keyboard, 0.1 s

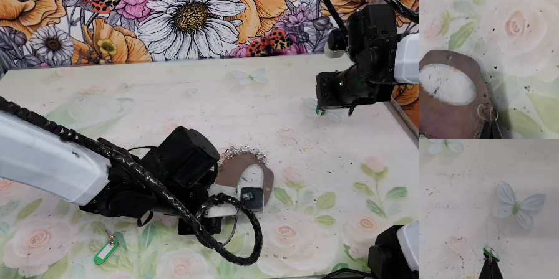R 243 397 518, -4 76 65, 100 0 6, 2. L 19 483 299, 58 76 28, -6 39 -92, 2. Camera 512, -1 71 71, 100 2 0

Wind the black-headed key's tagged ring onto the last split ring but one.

R> x2 L> r9 w3 k3 e2 x2
